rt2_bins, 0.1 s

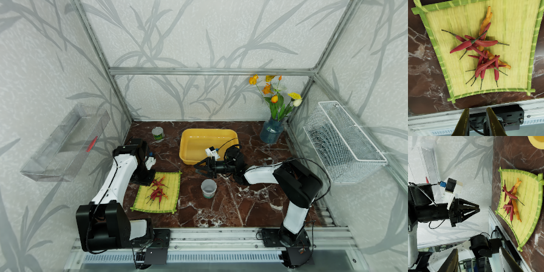R 259 86 170, 0 99 -14, -2 -14 -99, 44. L 198 317 144, -2 1 -100, -18 -98 0, 18. Camera -128 59 868, 64 -1 -76, 0 -100 0

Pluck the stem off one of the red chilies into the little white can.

0 128 128 128 128 128 128 138 125 130 123 128 128 113 204
